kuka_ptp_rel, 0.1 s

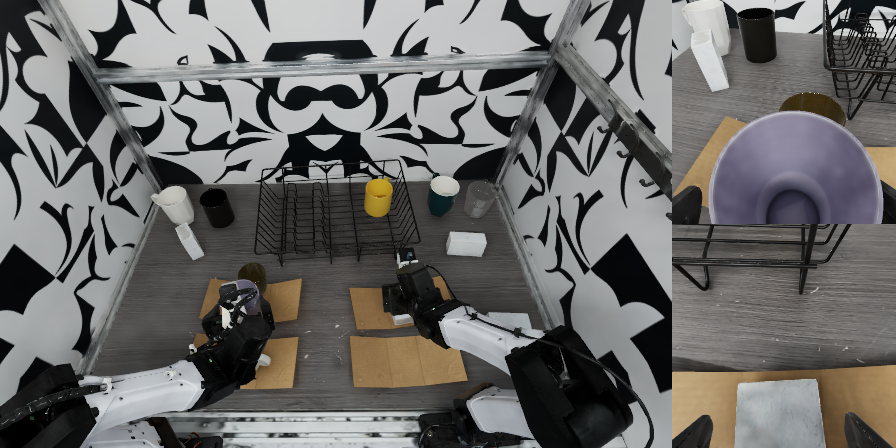R joints 21 75 26 1 11 13, 309 -222 66, 68 5 -73, 6 -100 -1, 78. L joints -52 76 22 17 -55 -31, 283 168 116, 92 16 -36, 16 -99 -3, 95. Camera -101 -44 868, 62 -3 -78, -9 -100 -3

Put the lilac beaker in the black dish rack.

R: PTP_REL {A1 -0.38, A2 -2.85, A3 2.80, A4 -5.95, A5 -2.05, A6 -3.68}
R: GRIP(95.2)
L: PTP_REL {A1 0.43, A2 1.32, A3 -0.04, A4 1.76, A5 0.37, A6 0.32}
